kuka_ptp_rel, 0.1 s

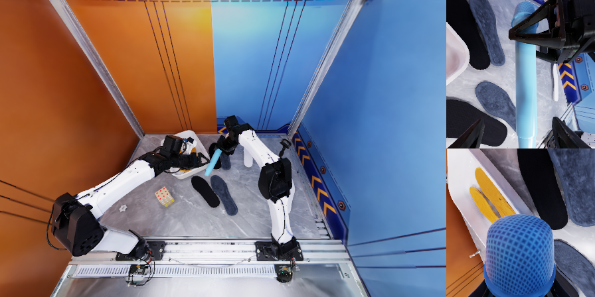R joints 23 126 120 -60 -25 48, 446 -35 177, 19 53 -82, -27 -78 -57, 38. L joints -28 89 71 -28 26 -33, 339 41 215, 36 -68 -64, -23 -73 64, 76. Camera -61 -64 788, 65 0 -76, 0 -100 -1

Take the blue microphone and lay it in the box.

R: PTP_REL {A1 0.00, A2 -0.01, A3 -0.05, A4 0.05, A5 0.00, A6 0.00}
R: GRIP(31.5)
L: PTP_REL {A1 -0.02, A2 -0.06, A3 -0.06, A4 -0.01, A5 -0.02, A6 -0.02}
L: GRIP(74.7)
